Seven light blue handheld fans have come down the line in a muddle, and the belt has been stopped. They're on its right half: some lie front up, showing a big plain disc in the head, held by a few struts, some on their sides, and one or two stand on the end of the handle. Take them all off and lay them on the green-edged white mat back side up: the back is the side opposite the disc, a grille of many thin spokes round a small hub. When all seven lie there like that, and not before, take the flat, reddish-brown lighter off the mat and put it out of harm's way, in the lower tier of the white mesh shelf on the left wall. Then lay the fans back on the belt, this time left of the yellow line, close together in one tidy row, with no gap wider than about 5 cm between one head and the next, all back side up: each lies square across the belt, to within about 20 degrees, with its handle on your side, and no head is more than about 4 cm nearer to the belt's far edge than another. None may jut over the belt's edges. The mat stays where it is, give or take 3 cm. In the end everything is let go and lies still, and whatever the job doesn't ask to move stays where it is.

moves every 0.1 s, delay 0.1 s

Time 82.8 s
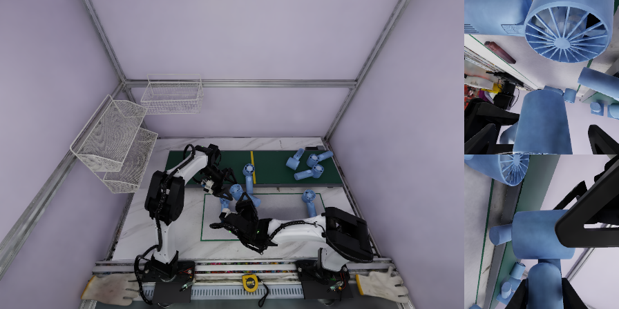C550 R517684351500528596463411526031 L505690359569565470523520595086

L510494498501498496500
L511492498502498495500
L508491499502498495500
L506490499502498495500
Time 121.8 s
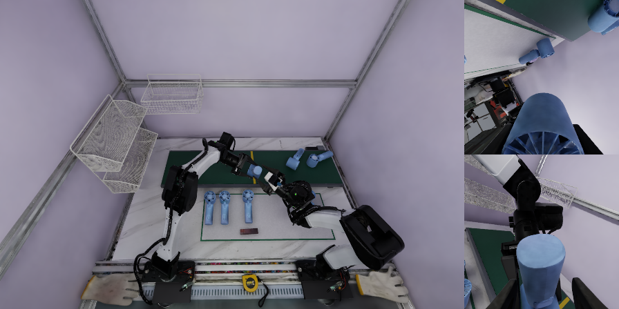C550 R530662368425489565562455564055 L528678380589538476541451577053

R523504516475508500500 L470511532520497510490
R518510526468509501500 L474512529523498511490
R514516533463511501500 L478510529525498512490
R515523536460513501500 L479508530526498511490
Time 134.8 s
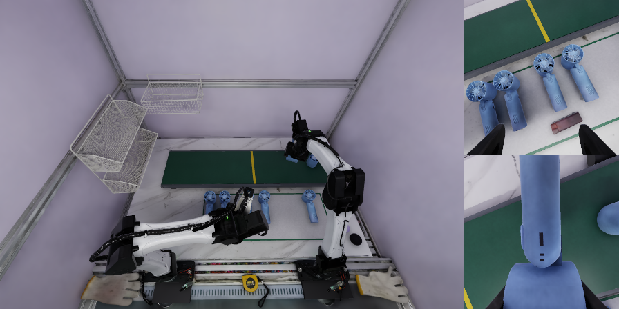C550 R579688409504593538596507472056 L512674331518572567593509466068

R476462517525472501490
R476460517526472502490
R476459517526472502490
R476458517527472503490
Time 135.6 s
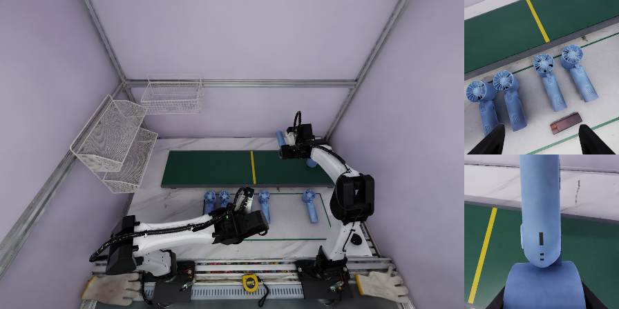C550 R568683411478581554596511524056 L512674331518572567593509466068

R477456510529473502490
R476455509530473502490
R475455506531473502490
R475456504532473502490
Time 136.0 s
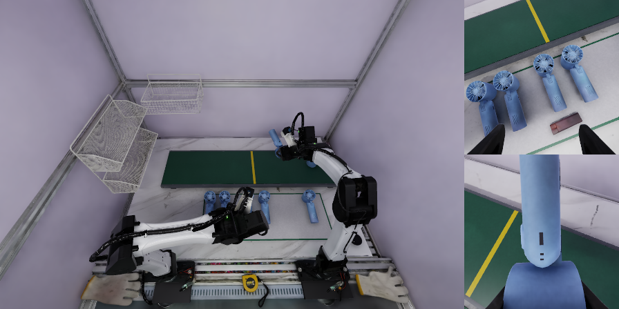C550 R564681411463573558588507547056 L512674331518572567593509466068

R475456502532473502490
R475456500533474502490
R475456498534474501490
R475456495534475501490
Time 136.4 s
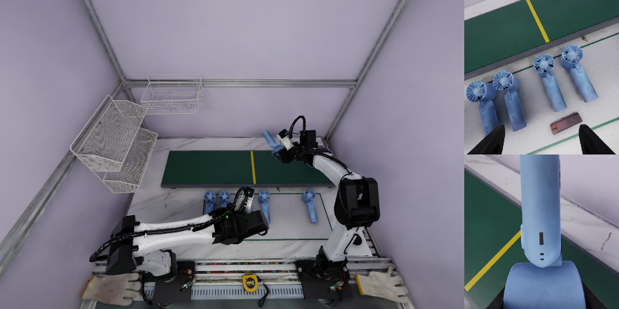C550 R559680410450563559575497567056 L512674331518572567593509466068

R475456493535475501490
R475457491536475501490
R475458488536476501490
R475459486537476501490
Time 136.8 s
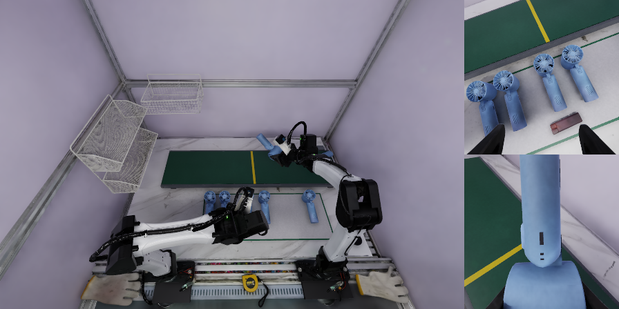C550 R554680407438553558559483579056 L512674331518572567593509466068

R475460484537477501490
R474460482538477500490
R474461480538477500490
R474462478539478500490
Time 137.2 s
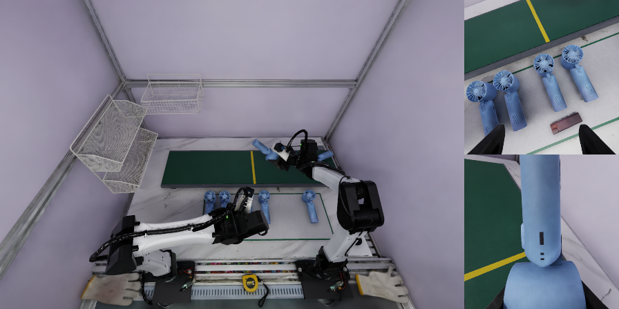C550 R550680403428542556544464582056 L512674331518572567593509466068

R474464475539478501490
R474466473539479501490
R475466472539479500490
R476466472540480500490
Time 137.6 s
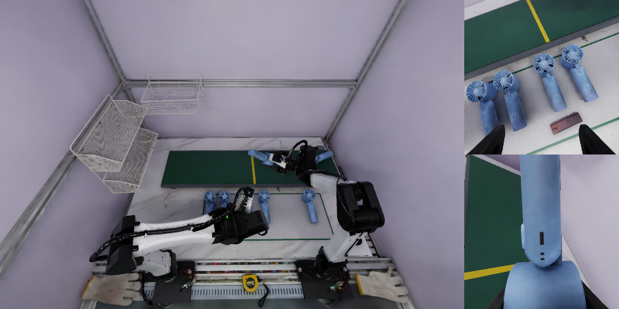C550 R545680397420531551529444578056 L512674331518572567593509466068

R477468470540480500490
R478471468540481501490
R478474467539482501490
R478477467538482500490
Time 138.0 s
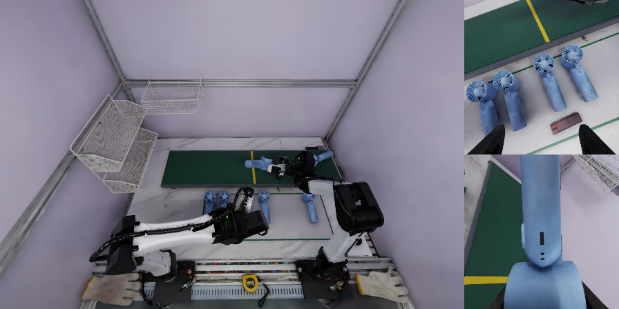C550 R540679390413519545516425564056 L512674331518572567593509466068

R479481467538482500490
R480486467537483500490
R481492466535483500490
R481493464534483499490
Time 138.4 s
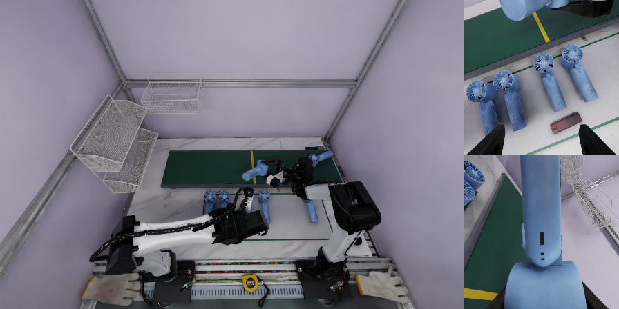C550 R534678383407509535507409541056 L512674331518572567593509466068

R482492463535484499490
R482493463535484499490
R482496462534484499490
R482498461533485499490
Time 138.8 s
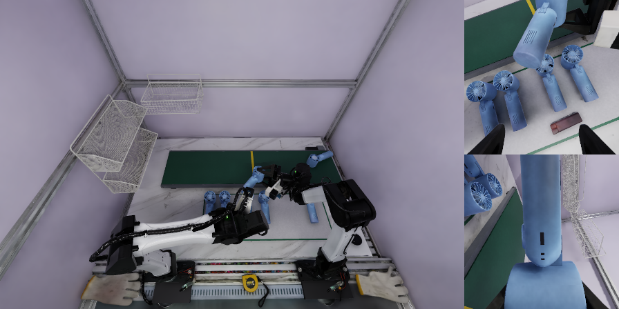C550 R529679374403504523500401516056 L512674331518572567593509466068

R483498462531486500490
R484497464528487500490
R487497469524489500490
R491496477518492501490
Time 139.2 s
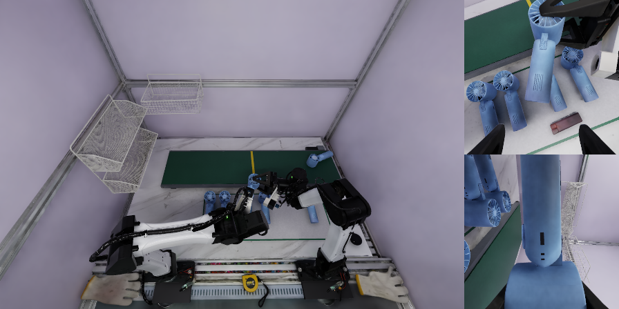C550 R524680365401501511498400492056 L512674331518572567593509466068

R493495480514495501490
R493494482511496502490
R493495481509497501490
R493493483508497502490
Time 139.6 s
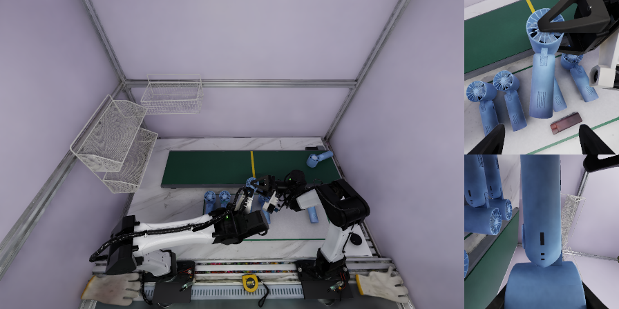C550 R522681361400501506498402482056 L512674331518572567593509466068

R494492484508498502490
R495490485508498502490
R495489485508499502490
R496488488507499502490
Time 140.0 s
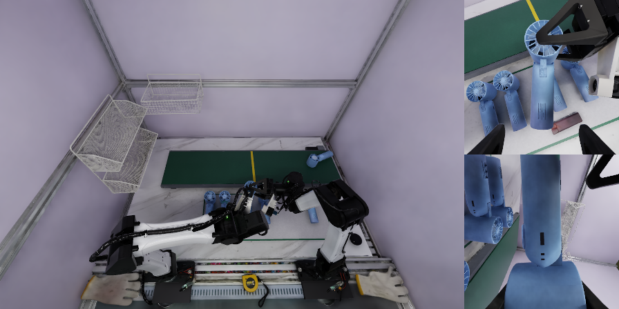C550 R520682358400502503498402480056 L512674331518572567593509466068

R498487490507500502490
R499487493506500502490
R500488493505500502490
R500489493504500502490
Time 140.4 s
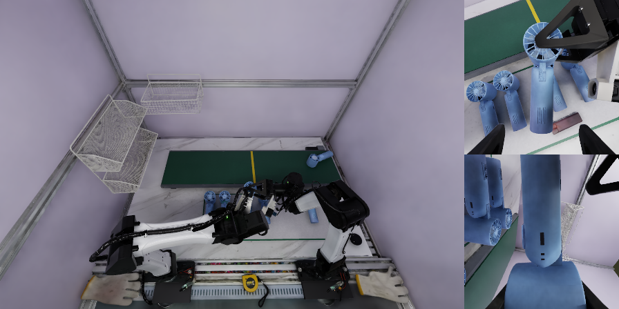C550 R519682357400502502498403477056 L512674331518572567593509466068

R500489493504500502490
R499490494504500502490
R499493496503500502490
R500496498
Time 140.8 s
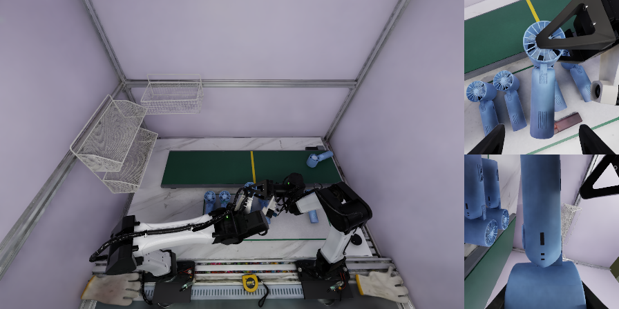C550 R519680355400501502499403475056 L512674331518572567593509466068

hold
hold
hold
hold
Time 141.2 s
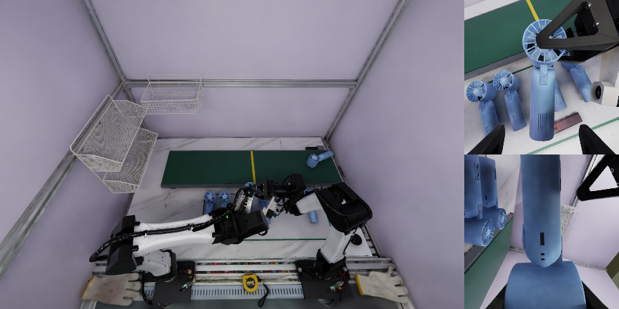C550 R519679355400500502500404473056 L512674331518572567593509466068

hold
hold
L501507506502501500500
L502514513503501499500
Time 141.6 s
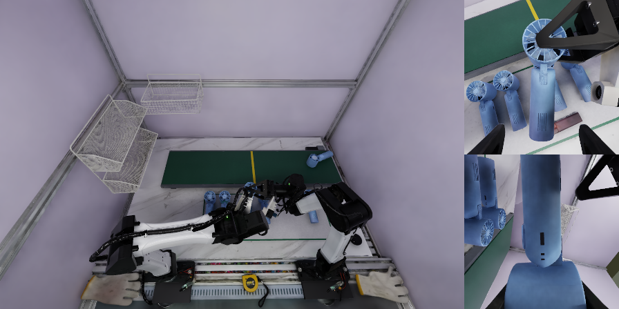C550 R519679355400499503500404474056 L513674331518572567593509466068

L504521518503501499500
L503523520
L505520518502502499500
L506516514502502498500
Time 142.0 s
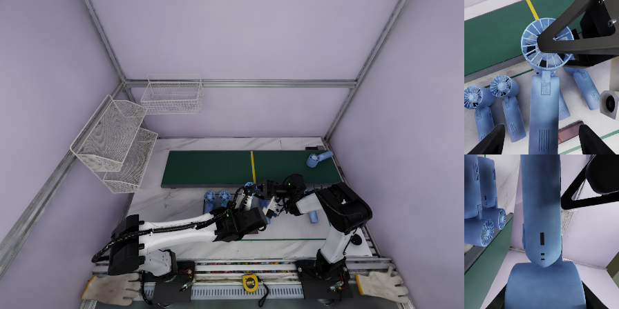C550 R519679355400499503500404474056 L513678336518570569594509466068

L504513510502502499500
L504511509
L503512508
L501513508
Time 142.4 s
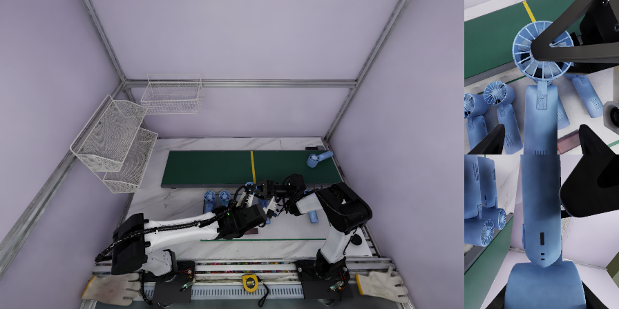C550 R519679355400499503500404474056 L515681339520569569593508465068

L500514508
L499513508
L499512506
L499510504
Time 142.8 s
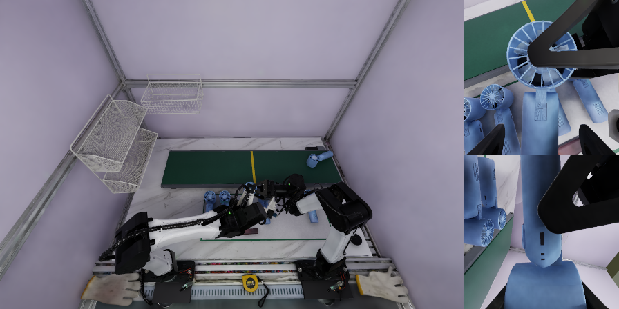C550 R519679355400499503500404474056 L516683341520569570593508465068

L498509503
L497508502
L497508502
L497508502
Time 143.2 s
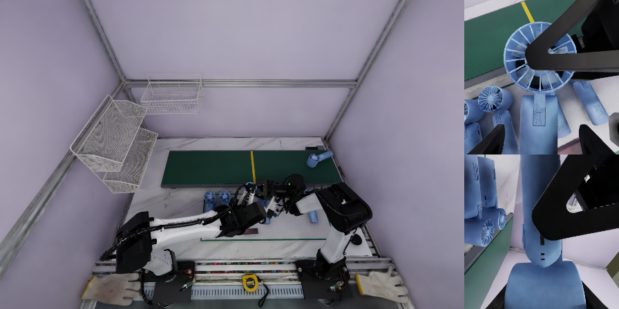C550 R519679355400499503500404474056 L516683341521569570593508464068

L497508502
L497507501
L499504501500500500460
L500501500500500499460
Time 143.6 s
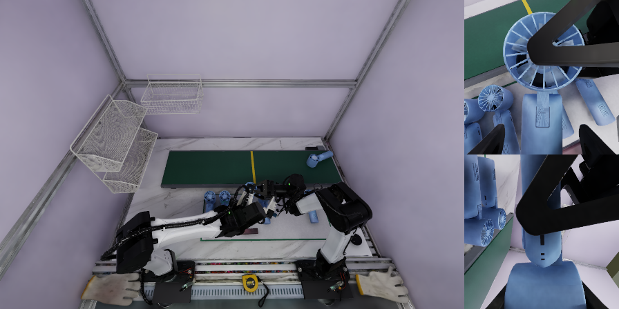C550 R519679355400499503500404474056 L515685342520569570593509464059

L500500500500500499472
L500500500500500499487
L500499500500500499488
L500499500500500499488
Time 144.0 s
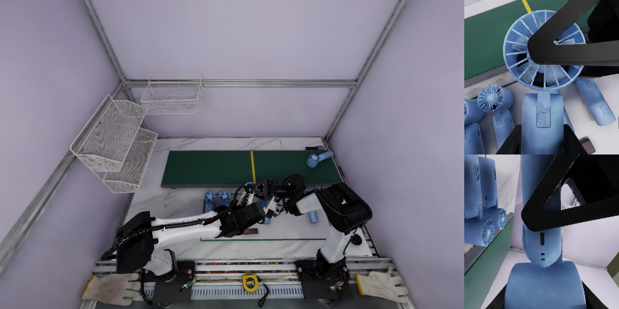C550 R519679355400500503500404474056 L515685342520569570593509464034

hold
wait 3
R500499500500499500522
R501500500500499500522
R501500500500499500515 L500498500
